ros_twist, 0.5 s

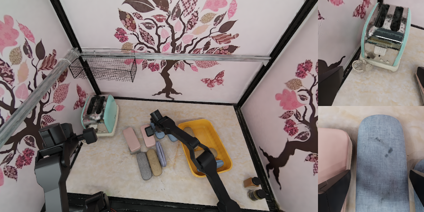R 465 64 37, 46 24 -86, 47 -88 0, 70. L 242 411 316, 73 31 -61, 40 -92 0, 86. Camera -43 18 885, 64 4 -77, 6 -100 0

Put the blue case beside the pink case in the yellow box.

right_twist: {linear: {x: 0.001, y: 0.003, z: -0.013}, angular: {x: 0.02, y: -0.02, z: 0.00}}
right_gripper: {position: 0.041}
left_twist: {linear: {x: 0.000, y: 0.000, z: 0.000}, angular: {x: 0.00, y: 0.00, z: 0.00}}
left_gripper: {position: 0.086}
